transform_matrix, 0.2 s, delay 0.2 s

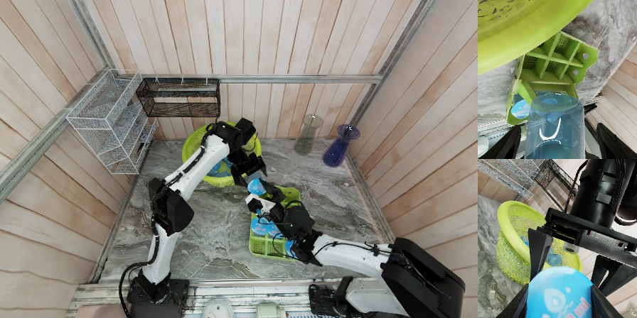R 296 -13 225, 80 60 2, 42 -58 70, 57. L 340 -12 209, -11 -51 -85, 36 -82 45, 76. Camera -51 28 799, 63 4 -77, 6 -100 0
right matrix: -0.432 0.417 0.800 0.296 0.546 -0.585 0.600 -0.013 0.718 0.696 0.025 0.225; gripper: 0.057
left matrix: 0.925 0.363 -0.113 0.340 0.259 -0.818 -0.514 -0.012 -0.279 0.446 -0.850 0.209; gripper: 0.076

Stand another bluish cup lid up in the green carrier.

right matrix: -0.363 0.439 0.822 0.294 0.524 -0.633 0.570 -0.016 0.770 0.638 -0.001 0.229; gripper: 0.016
left matrix: 0.956 0.290 -0.036 0.373 0.230 -0.823 -0.519 0.002 -0.180 0.488 -0.854 0.228
